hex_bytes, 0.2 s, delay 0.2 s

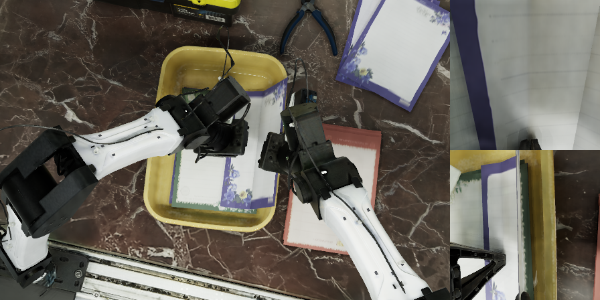R 91 982 214, -28 87 40, 93 35 -12, 0. L 28 1054 228, 46 89 -5, 88 -46 -11, 0. Camera 1078, 0 98 21, 100 0 0

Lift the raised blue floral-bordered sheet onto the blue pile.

90183B5A494C80B873FEF82970760488588480E882
